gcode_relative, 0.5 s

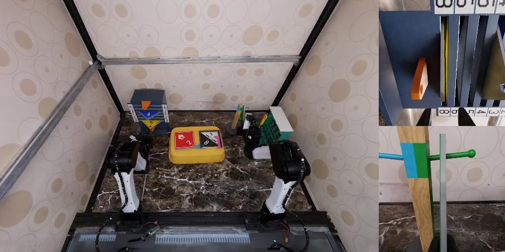R 513 -277 147, 99 -4 -12, -4 -100 1, 5. L 474 307 102, 100 -4 -1, 1 0 100, 29. Camera -123 54 879, 64 0 -77, -1 -100 -1

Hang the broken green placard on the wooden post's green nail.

T1 G91 G1 X0.4 Y0.0 Z-4.1 A0.2 B0.0 C0.2 S19.8
T2 G91 G1 X18.9 Y-0.3 Z-2.0 A0.0 B-0.2 C0.1 S22.1
